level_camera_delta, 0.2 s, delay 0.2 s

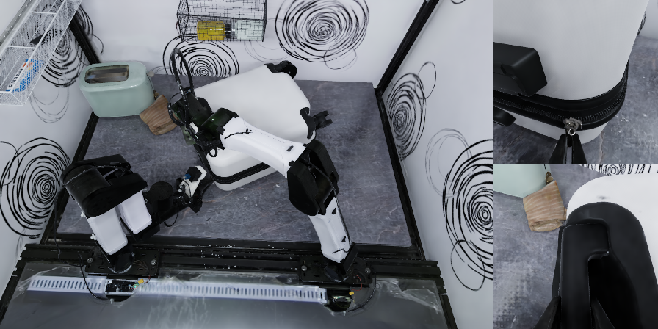R -139 704 548, -27 72 64, 92 -1 40, 29. L -106 814 417, 70 25 66, 68 1 -73, 6. Camera 894, 1 86 51, 100 -2 0

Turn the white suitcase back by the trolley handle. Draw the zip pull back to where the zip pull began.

R500500500500500500496 L502504494496521499495
